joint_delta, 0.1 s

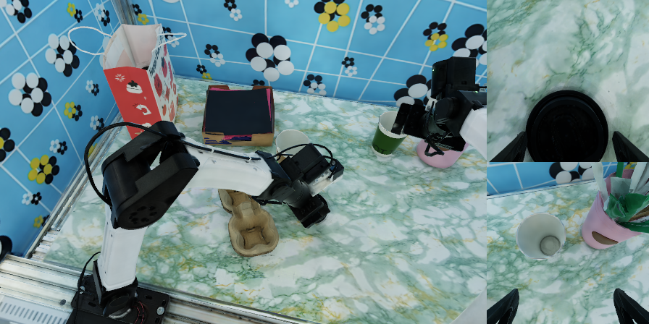R joints 8 103 90 -41 12 15, 471 -276 184, 59 -14 -80, -20 -98 2, 94. L joints -49 114 72 -15 0 -1, 313 -59 37, 35 -41 -84, -76 -66 1, 82. Camera -107 7 728, 59 14 -80, 23 -97 -1

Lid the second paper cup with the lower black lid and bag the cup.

R500500500500500500501 L501504496512497499501
